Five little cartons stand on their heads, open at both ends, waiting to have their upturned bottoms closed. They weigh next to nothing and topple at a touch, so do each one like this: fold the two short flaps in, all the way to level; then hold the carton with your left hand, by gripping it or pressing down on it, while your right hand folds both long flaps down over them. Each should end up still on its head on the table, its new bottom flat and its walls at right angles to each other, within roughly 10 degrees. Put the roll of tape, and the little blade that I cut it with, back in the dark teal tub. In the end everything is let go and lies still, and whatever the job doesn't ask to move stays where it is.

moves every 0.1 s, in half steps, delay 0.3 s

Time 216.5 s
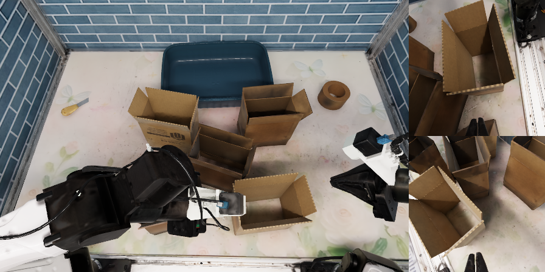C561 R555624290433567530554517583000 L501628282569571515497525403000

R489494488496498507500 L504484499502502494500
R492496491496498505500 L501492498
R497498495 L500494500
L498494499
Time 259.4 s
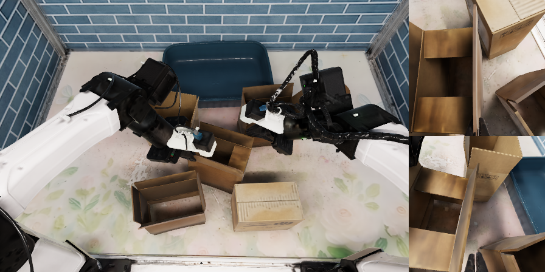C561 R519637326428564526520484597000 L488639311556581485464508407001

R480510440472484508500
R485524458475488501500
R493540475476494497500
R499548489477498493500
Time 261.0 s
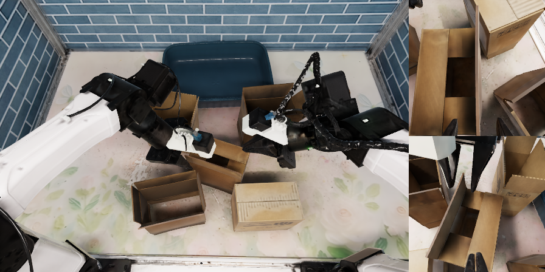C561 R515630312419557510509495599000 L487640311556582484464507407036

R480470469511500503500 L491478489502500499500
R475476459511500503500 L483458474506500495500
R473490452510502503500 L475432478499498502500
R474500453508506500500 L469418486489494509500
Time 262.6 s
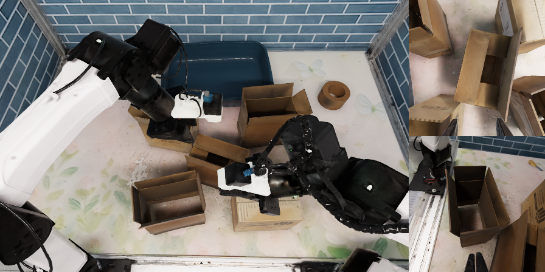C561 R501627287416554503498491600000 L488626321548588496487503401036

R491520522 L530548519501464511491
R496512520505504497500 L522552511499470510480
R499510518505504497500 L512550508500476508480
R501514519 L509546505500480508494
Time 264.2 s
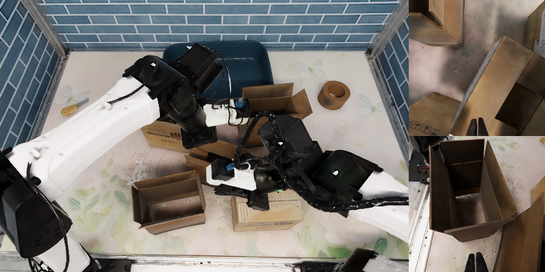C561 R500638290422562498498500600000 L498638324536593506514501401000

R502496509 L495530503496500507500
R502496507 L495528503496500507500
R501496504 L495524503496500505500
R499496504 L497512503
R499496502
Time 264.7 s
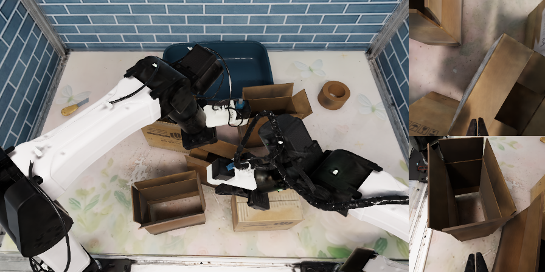C561 R500638291422562499498499600000 L498641323534594504514500401000

R499496504
R499496502
R499496502
R499496502
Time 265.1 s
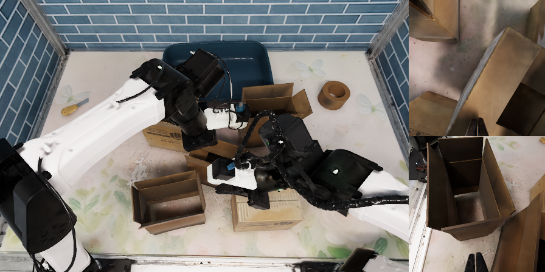C561 R500638291422562499498498600000 L497642323533594503513499401000

R499496502
R499496502
R499496502
R499496502
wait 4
L502504501499500502500
L502510501
L501516502497500503500
L501518502496500505500
L499522502494500505500
L500500500500500500500
L500500500
hold
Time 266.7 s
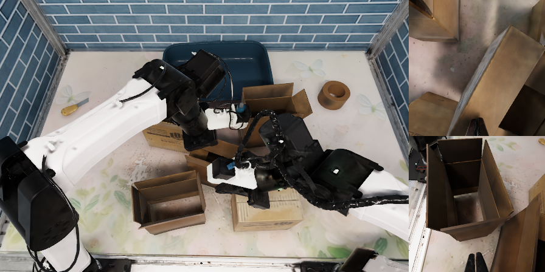C561 R500637291421562499498498600000 L498644324532595503513499401000

hold
R507500527507510498500 L496516493497500503500
R513500554514520496500 L493532488492500506500
R523502576521530494500 L490532484492500506500
R529504586524534490500 L487532481492500506500
R530510582522532488500 L484530476489500507500
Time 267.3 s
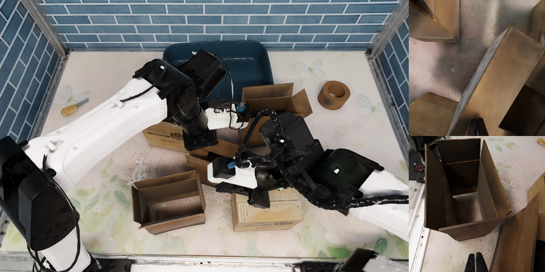C561 R500637293422562502500497600000 L498644324532595504513499401000

R530512576521532485500 L481528471489500509500
R519528547506520487500 L478526468486500511500
R510544524493508489500 L478524468486500511500
R505560512485504487500 L478524468486500511500
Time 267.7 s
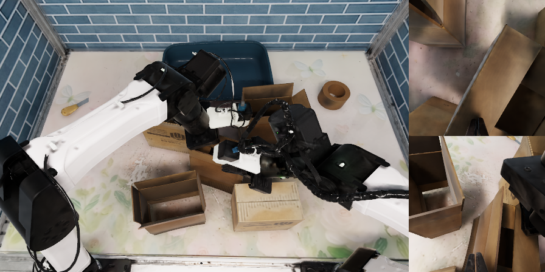C561 R505637306426564522516484597000 L499644326535594507513502401000

R504568507483502487500 L478524468486500511500
R502554501486500490500 L478524468486500511500
R504540501490500491500 L478524468486500511500
R504494495502500501500 L482494476493500504500
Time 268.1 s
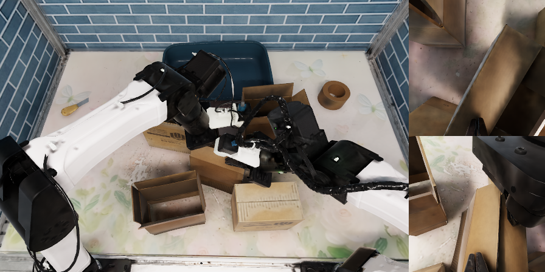C561 R506641309430567524519485597000 L499644326535594507513502401000

R504458493512500508500 L487462481500500500500
R508428488519500514500 L485438481506500495500
R511412484524500518500 L485416481512500489500
R508444488516500511500 L491420487512500487500
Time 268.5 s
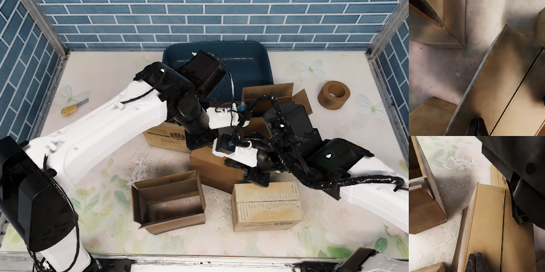C561 R506643310431568523519487597000 L499644326535594507513502401000

R504480493505500504500 L495436490512500489500
R501508498 L498460493506500493500
R498514499 L496478493
R498514499 L498480493
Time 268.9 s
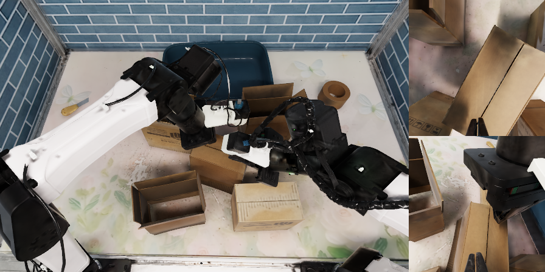C561 R508629308425557532521476595000 L497637324537592510513505401000

R498514499 L498480493
R499514498 L497480495
R501510498 L499480496
R501508498 L501484498
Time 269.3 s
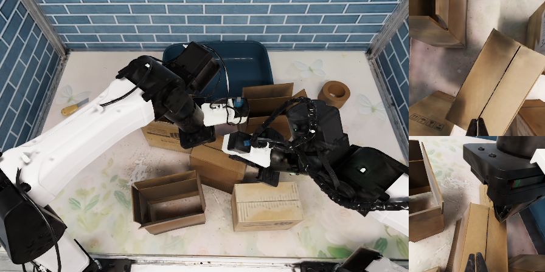C561 R507630308425558531521476595000 L497636324537592509513505401000

R502506499 L502492499
R502506499
R502506499
R500504500
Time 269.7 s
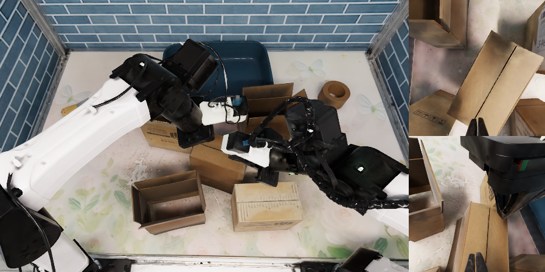C561 R507630308425558531521477595000 L497634323538592511513506401000

hold
hold
hold
hold
hold
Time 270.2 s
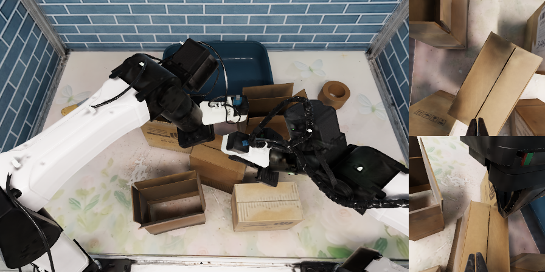C561 R508631308425559531521477595000 L497633323538592511513506401000

R538490505500490500500 L515480513502502486500
R574480512499480498500 L532456524506506473500
R601462532502480501500 L543440538509506463500
R602448537507478504500 L546430549514506460500
R597454533507476504500 L544438557514506460500
R595462532505476504500 L545446559514506460500
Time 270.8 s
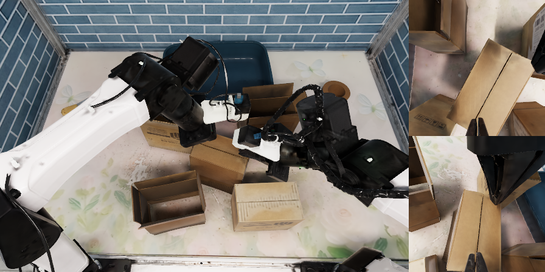C561 R519629314427561532523477595000 L500630324546588511512506401000

R595468532503478505500 L548456562514506460500
R597470533505478506500 L551462567514506460500
R599472532504482507500 L555472573513506464500
R600472534504484507500 L556478577513504464500
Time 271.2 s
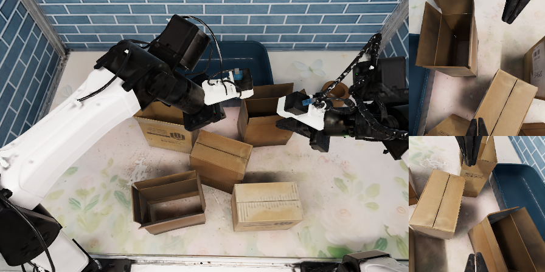C561 R536623325427560534522474594000 L505621330560578515513510401000

R588474541504488507500 L545492568508502473500
R576478548504490507500 L533502556504500480500
R535498537499492510500 L521518542499498489500
R504514528494494513500 L516530532497498495500
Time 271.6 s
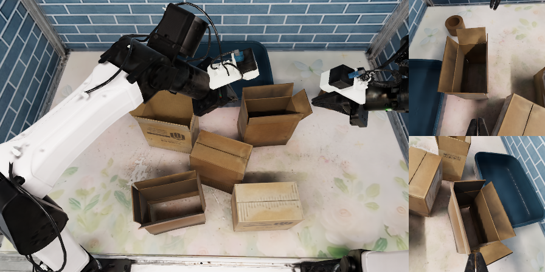C561 R557619337428560535522471593000 L512616338572567518512513402000

R483514507492494512500 L509528526
R481500501497494511500 L506526523
R482492497499494510500 L503526520
R485488495501494511500 L503526520
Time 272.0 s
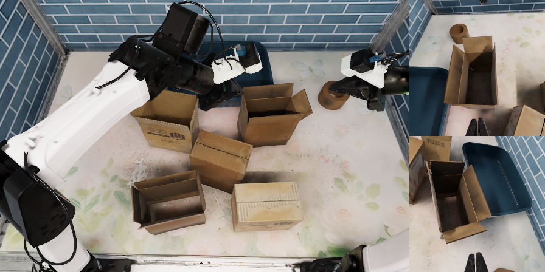C561 R566621345428560535522471593000 L515617342575563518512513402000

R485488495501494511500 L502524515
R485488495499494510500 L500518508
R487492496500496508500 L499508502
R489496495498496506500
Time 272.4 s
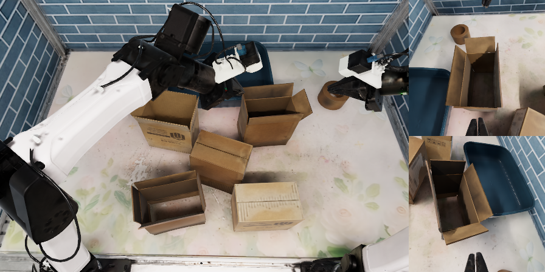C561 R566621346428560535522472594000 L515619343576563518513513402000

R493500494
R497502495
hold
hold
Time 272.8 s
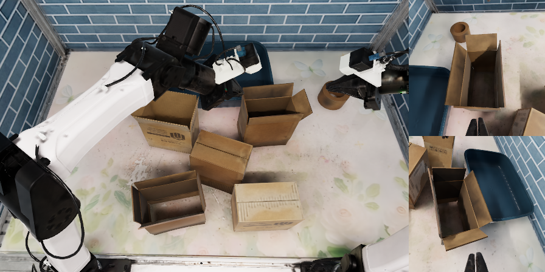C561 R564620345425557534521472594000 L515620344576563518513512402000

hold
hold
R497530510486502504500 L498528506492500506500
R495554517475502507500 L499550510486500511500
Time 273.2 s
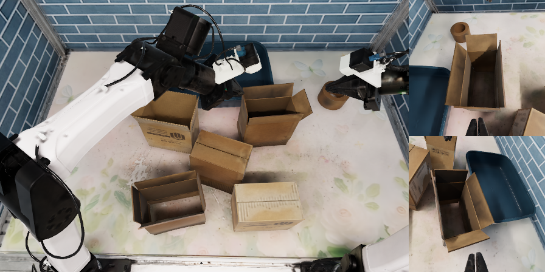C561 R564620345424556533520473594000 L515620344576563518513512402000

R493554517475502507500 L499552510484500510500
R495552511475502505500 L502550507484502510500
R498536506480502504500 L501534502489502509500
R499534504480502504500 L504522501492502506500
R501534504480502504500 L504520501494502507500
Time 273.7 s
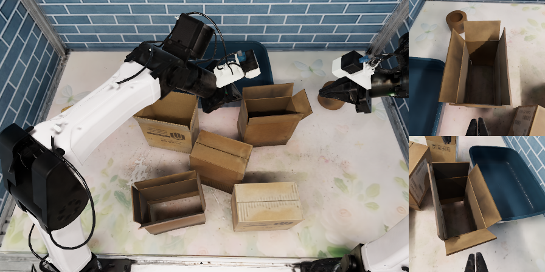C561 R563628347422557526521483596000 L515629346573567514513506401000

R499526502484502504500 L504516501494502505500
R500518500489502503500 L504512501
R500512500491502502500 L504508501497502503500
R499514502491502502500 L504506501
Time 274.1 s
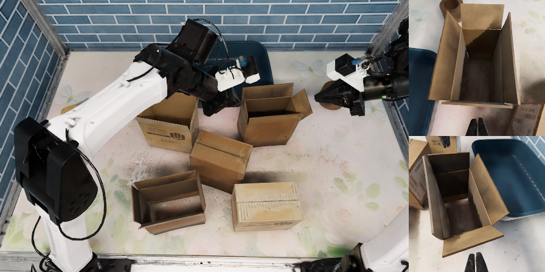C561 R563635348421557521521494598000 L515635346570571510513500401000

R499518502489500501500 L504510501497502503500
R499518502489500501500 L504510501
R499514502491500502500 L504506501
R498506499494502500500
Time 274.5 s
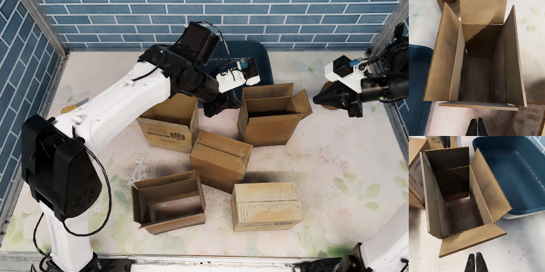C561 R563637349420557519521496598000 L516637347569572509513499401000

L504496499
L504494499
L504494499
L504494499
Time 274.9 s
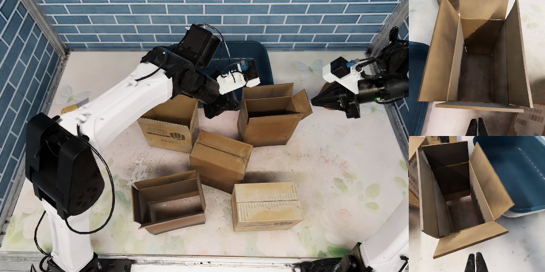C561 R563639349420557517521500598000 L516639347569572508513498401000

L502494501
L502494501
L502496499
hold
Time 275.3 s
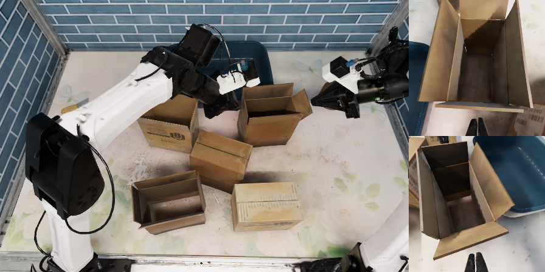C561 R563639349420557517522501598000 L516639347569572508513498401000

hold
hold
hold
hold
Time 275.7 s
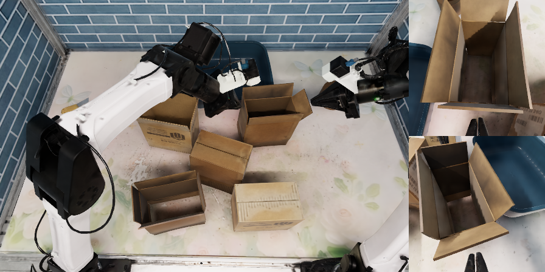C561 R563639349420557517522502598000 L516638347569572508513498401000

hold
R486504498489500501500 L510506501
R471510500478502504500 L520514504499500502500
R466508500478502504500 L518514503
R470510502480502503500 L515510500
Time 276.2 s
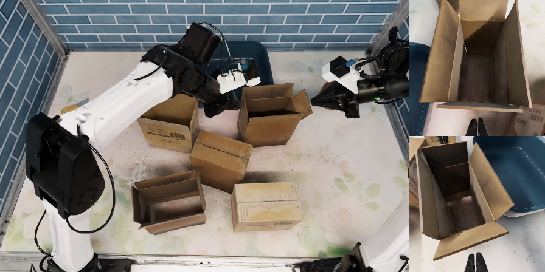C561 R563639349420557517522502598000 L516638347569572508513498401000

R473516500479502502500 L513504500498496501500
R467518499477502501500 L514500502
R461520497477502501500 L527500506
R459522496477502501500 L534502504
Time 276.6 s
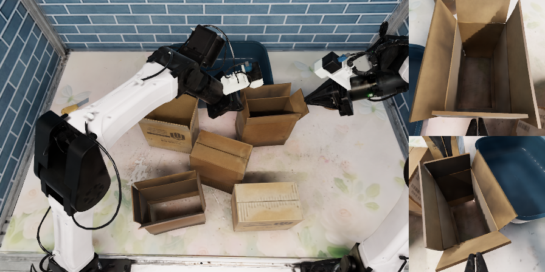C561 R557637349419557514522508597000 L518640347568573506512497401000

R473522498481502501500 L528504504
R483524501485502500500 L522506502499494502500
R489524503488502498500 L517508505499494502500
R488526505490502499500 L517508507501494502500
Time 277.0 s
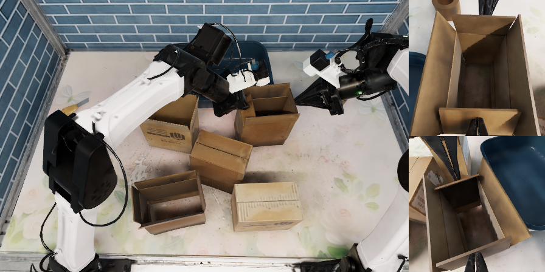C561 R550637348418557508521516596000 L523640348569572506511498401000

R488530505488500498500 L515510506
R491534503488500498500 L513512506
R493536504488500498500 L510512507
R494534505490500497500 L508512509
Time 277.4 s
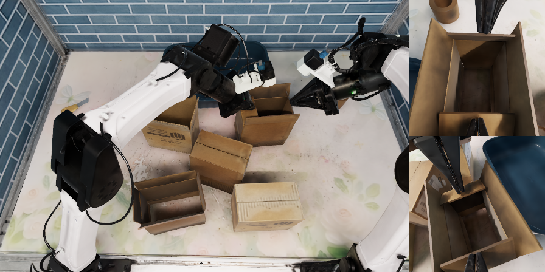C561 R548637348418557507522519596000 L525641347569572506511497401000

R496532505492500498500 L508512509499494502500
R499530504494500498500 L506510508
R501528504 L504508507
R503526505 L503506505
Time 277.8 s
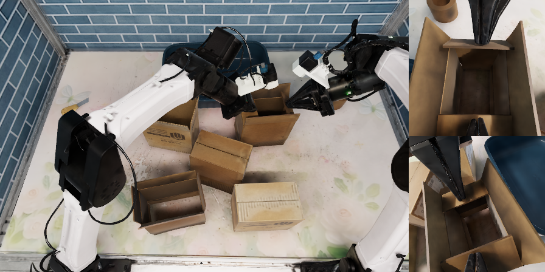C561 R546639347418558504521523595000 L527642347569573506511497401000

R503526503 L503502505
R503526503494500498500 L501502504
R503526503 L501502504
R501524502 L501500504
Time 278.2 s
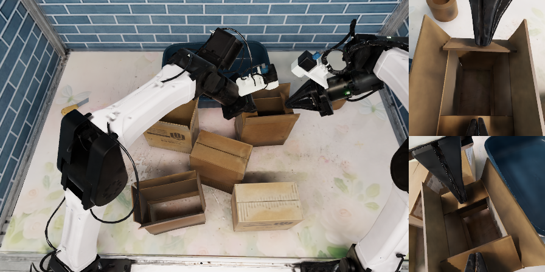C561 R546639348419558504521523595000 L527643347568573505511497401000

R501516502 L501500504
R502508501
R501502498
hold
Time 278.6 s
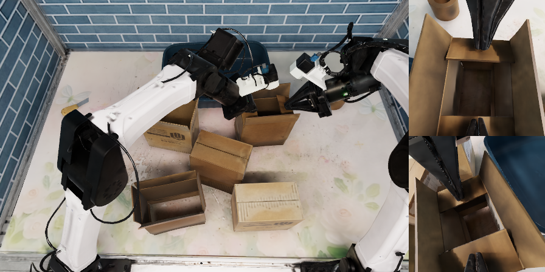C561 R546642348419558503521525594000 L527643348568573506513497401000

hold
hold
hold
hold
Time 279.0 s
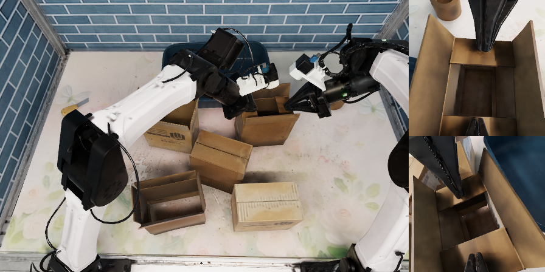C561 R546643348419559503521525594000 L527643348568573507514497401000

R501478498506500500500
R500460494513500500500
R498440491517500499500
R500422487523500499500
R501428498525500499500
R500446508525500499500
R498464514527500500500
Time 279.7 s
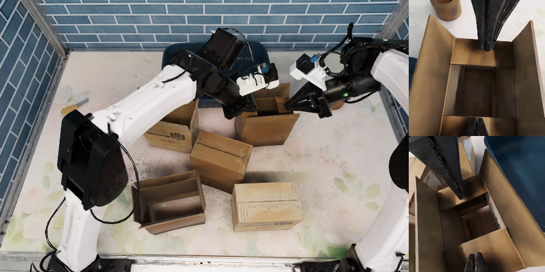C561 R546641348419559504522523595000 L527643348568573507514497401000

R495470515534500500500
R492466512538500499500
R490460514542500498500
R489458509546500499500
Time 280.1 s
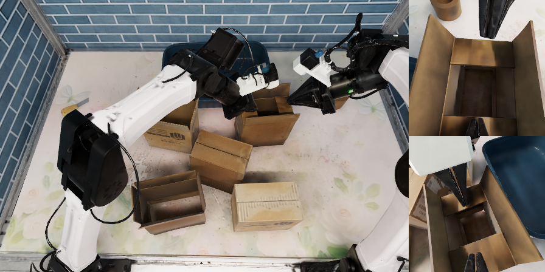C561 R547637348420559510522514597000 L527643348568573507514497401000

R489464501547500497500
R492482498530500498500
R493492502515500500500
R497504510504500501500
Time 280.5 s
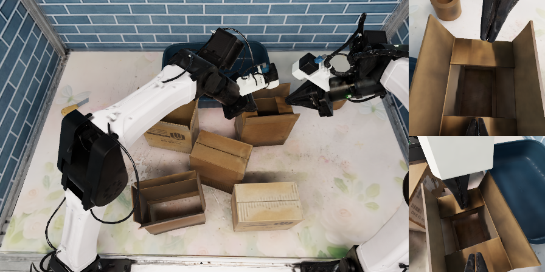C561 R545636347420558517522501598000 L527643348568573507514497401000

R499514510499500502500
R500520508498500501500
R500522508496500501500
R498518508496500501500
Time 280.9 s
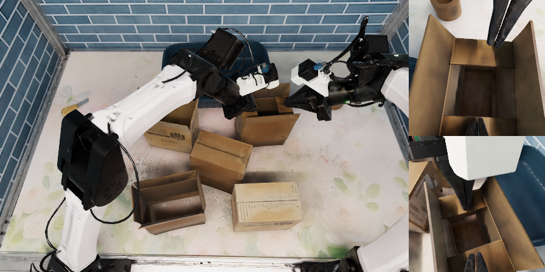C561 R545636347420557520521495598000 L527643348568573507514497401000

R498514508
R498508506
R498508506499500502500
R498510508498500501500
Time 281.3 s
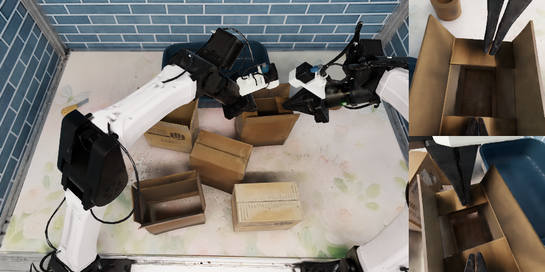C561 R545641347420558518521499598000 L527643348568573507514497401000

R498510508
R498504506
R498496506
R498494506
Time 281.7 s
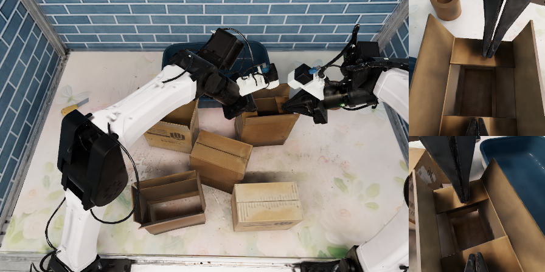C561 R545643347420558516522502598000 L527643348568573507514497401000

R498494506
R498494506
R498494506
R499494504
R499494504
R499494504
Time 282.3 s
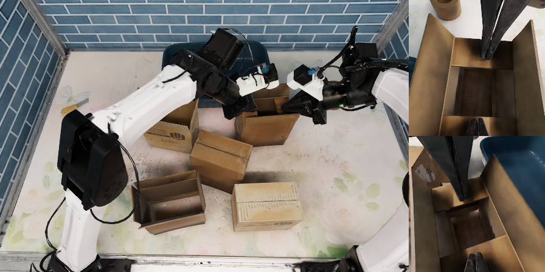C561 R545644347420558516522502598000 L527643348568573507514497401000

R499494502
R499494502
R499494502
R499494502
R499496502
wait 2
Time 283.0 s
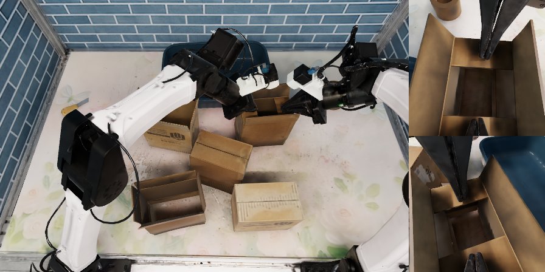C561 R545643348420558517522501598000 L527643348568573507514497401000

hold
R498456485510500501500 L491462487505502497500
R497414470519498499500 L480426475507502496500
R512390487516498501500 L461392470507504504514
R527384506508500502500 L445358467507504511513
R525422543506500502500 L456370472511504512524
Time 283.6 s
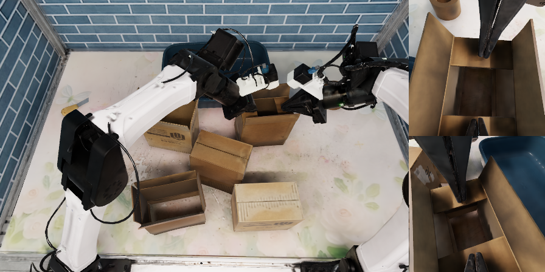C561 R545642348420558518522500598000 L527643348567574507514497401000

R514478556501502502500 L465412471511504514514
R504518564498502501500 L469464470504500520507
R501522544 L475488480503498518500
R494506555504502501500 L487486475506500516512
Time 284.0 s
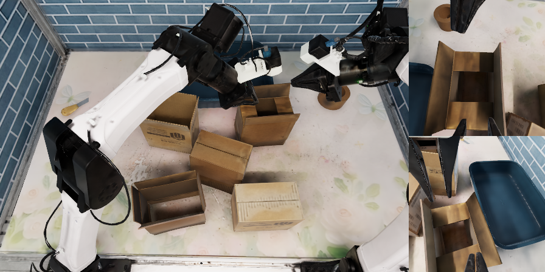C561 R546623353420555525521487597000 L524626344567574507511500401022

R485498564508502500500 L492490471507502517512
R481498578508502500500 L493484467510502516507
R474512572 L506484481514504510508
R472520558501502498500 L513486498517502505508
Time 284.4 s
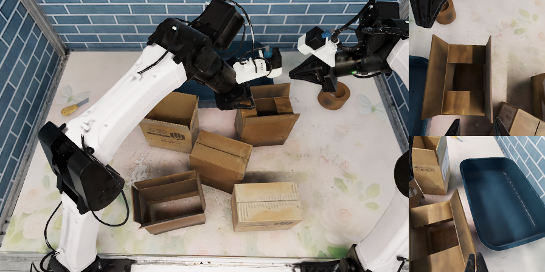C561 R547625362420555525522488597000 L521624340561579506510500401034

R475534528490502499500 L513508512519500499500
R481542507484502497500 L512528522518500497500
R492546493478502498500 L510538524516498496500
R498544491480502496500 L511512526517498493500
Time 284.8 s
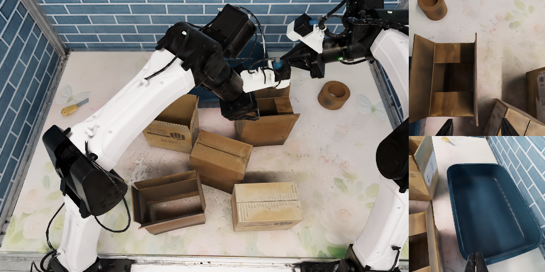C561 R542626372419553526521485597000 L523626336558581506507502400045

R502544492480502496500 L508490521517498491493
R504538493485502495500 L504478516517498493493
R504534493487502496500 L499478510514498496500
R504532495489502497500 L498478508511500497500
